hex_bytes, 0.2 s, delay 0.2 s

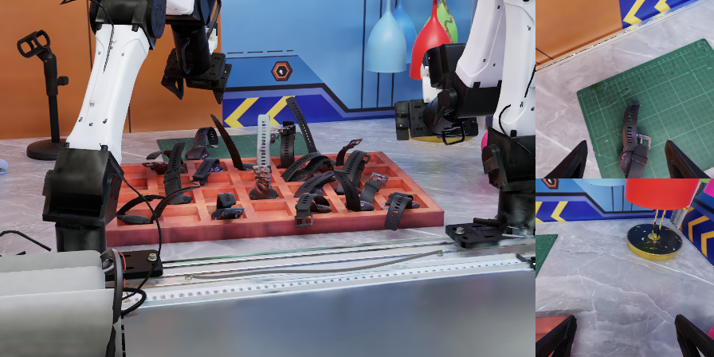R 289 389 1545, -5 40 92, 100 -4 7, 96. L -128 354 1637, 5 79 61, 98 8 -18, 75. Camera 471, 0 30 95, 100 0 0

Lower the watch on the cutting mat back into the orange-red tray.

80080080080080080000078980F8AE8057C780B5EE
